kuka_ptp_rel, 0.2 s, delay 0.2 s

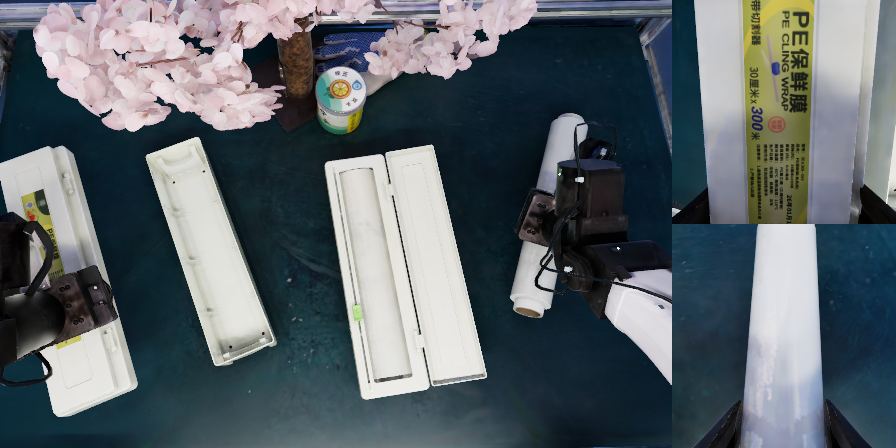R joints 4 92 52 -15 15 19, 386 -322 68, 55 -22 -81, -34 -94 2, 55. L joints 2 70 59 -61 -6 -18, 254 327 146, 30 11 -95, 35 -94 0, 86. Camera 151 3 769, 30 -1 -95, -3 -100 0

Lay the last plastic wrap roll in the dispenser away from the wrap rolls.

R: PTP_REL {A1 -0.12, A2 0.57, A3 0.74, A4 -1.31, A5 -0.22, A6 -0.08}
R: GRIP(13.3)
L: GRIP(45.5)
